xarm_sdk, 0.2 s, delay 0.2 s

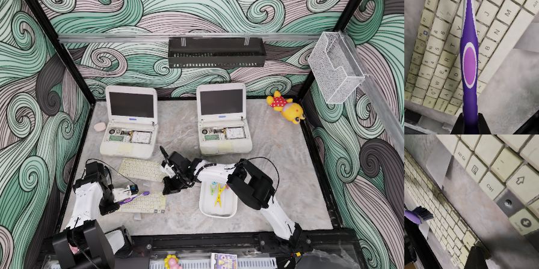R 212 169 15, -23 62 -75, 34 -67 -66, 0. L 152 367 51, 0 3 -100, -92 -38 -1, 13. Camera -111 33 987, 53 -3 -84, -3 -100 1
right.set_servo_cartesian([211.8, 168.6, 14.5, -138.6, -3.3, 23.7])
right.set_gripper_position(0)
left.set_servo_cartesian([152.4, 366.6, 51.4, -179.6, 1.6, -67.5])
left.set_gripper_position(121)

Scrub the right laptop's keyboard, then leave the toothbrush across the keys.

right.set_servo_cartesian([209.8, 158.7, -0.1, -141.9, -1.4, 22.9])
left.set_servo_cartesian([151.1, 362.4, 38.9, -179.7, 1.6, -67.5])
left.set_gripper_position(101)
